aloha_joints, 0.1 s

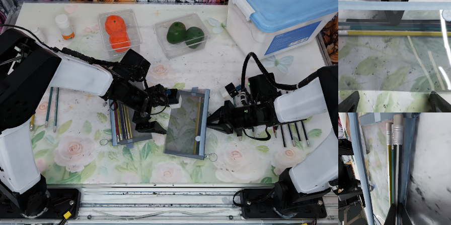R joints 10 96 24 8 -51 32, 228 -132 15, 13 81 -57, -9 -56 -82, 6. L joints -36 112 54 -8 39 53, 245 -9 14, -11 -68 -72, -99 16 0, 90. Camera -119 -8 704, 48 -2 -88, 0 -100 2
[-0.636, 1.948, 0.942, -0.146, 0.672, 0.933, 0.95, 0.181, 1.675, 0.411, 0.131, -0.892, 0.552, 0.06]

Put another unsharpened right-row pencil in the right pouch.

[-0.636, 1.948, 0.942, -0.146, 0.672, 0.933, 0.96, 0.226, 1.684, 0.394, 0.228, -0.862, 0.641, 0.00]
